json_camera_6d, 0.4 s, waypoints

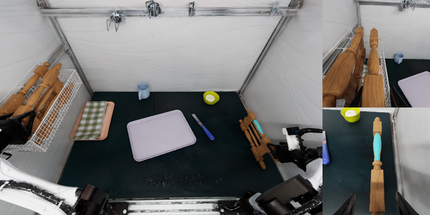R 533 176 671, -5 -19 98, 100 -7 4, 58. L -417 22 441, 2 -61 79, 100 -1 -3, 38. Camera 795, 0 -64 -77
{"right": {"position": [0.533, 0.176, 0.671], "rotation": [-0.061, -0.979, -0.193, 0.997, -0.070, 0.039], "gripper": 0.058}, "left": {"position": [-0.417, 0.022, 0.441], "rotation": [-0.032, -0.790, -0.612, 0.999, -0.014, -0.034], "gripper": 0.038}}

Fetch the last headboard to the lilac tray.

{"right": {"position": [0.537, 0.189, 0.701], "rotation": [-0.031, -0.985, -0.167, 0.999, -0.038, 0.038], "gripper": 0.058}, "left": {"position": [-0.418, 0.006, 0.417], "rotation": [0.048, -0.770, -0.636, 0.999, 0.035, 0.033], "gripper": 0.038}}
